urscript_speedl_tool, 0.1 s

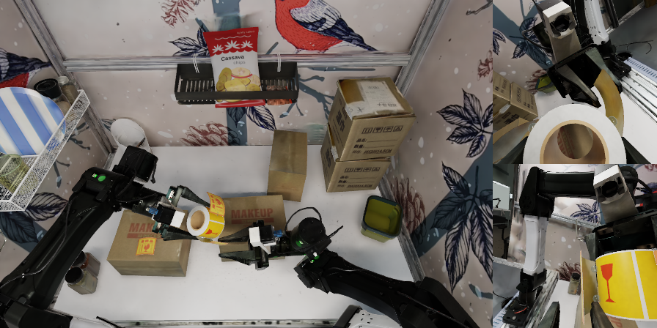R -56 594 265, -98 -17 -13, -9 -22 97, 25. L -112 564 315, 91 37 -18, -36 50 -79, 67. Camera 909, -1 76 65, 100 1 0

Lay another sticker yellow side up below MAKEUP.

speedl(in_tool([0.001, -0.004, -0.002, -0.02, 0.00, 0.03]), a=5) # right
rq_move(186) # right
speedl(in_tool([0.000, 0.000, 0.000, 0.00, 0.00, 0.00]), a=5) # left
rq_move(97) # left
